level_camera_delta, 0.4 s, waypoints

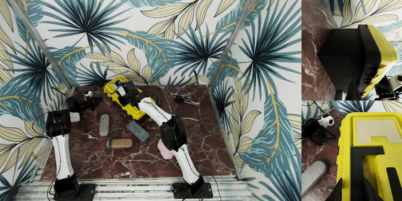R -181 747 583, -55 64 54, 70 1 71, 33. L -352 847 643, 88 0 48, 0 -100 1, 0. Camera 925, 0 80 60, 100 0 0

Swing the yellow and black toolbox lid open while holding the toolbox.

R497500500501500500489 L522501510500499500500
